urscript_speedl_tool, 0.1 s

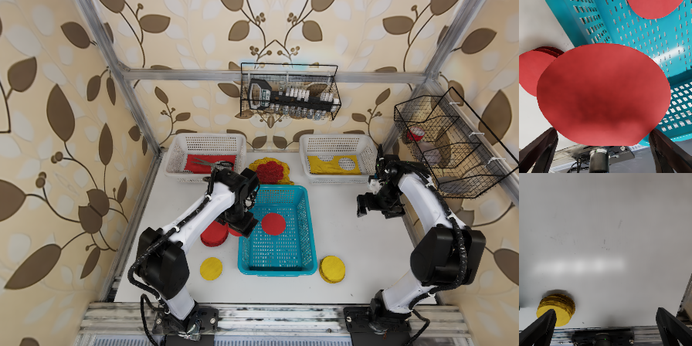R 403 749 402, 0 100 -1, 100 0 -6, 93. L -76 741 345, -3 100 -6, 87 0 -49, 86. Camera 900, 0 79 62, 100 0 0

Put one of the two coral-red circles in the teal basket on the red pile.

speedl(in_tool([0.000, 0.000, 0.000, 0.00, 0.00, 0.00]), a=5) # right
rq_move(0) # right
speedl(in_tool([-0.050, -0.137, 0.037, 0.00, 0.00, 0.00]), a=5) # left
rq_move(27) # left
